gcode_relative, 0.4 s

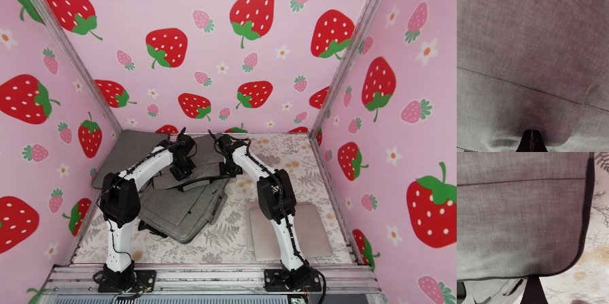R 412 -72 73, 12 15 -98, 14 -98 -13, 0. L 412 123 82, 14 -4 -99, 59 -80 12, 0. Camera -92 -88 879, 63 1 -78, 0 -100 -2

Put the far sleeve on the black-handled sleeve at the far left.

T1 G91 G1 X11.6 Y1.9 Z-0.6 A0.1 B-0.2 C-0.3 S0.0
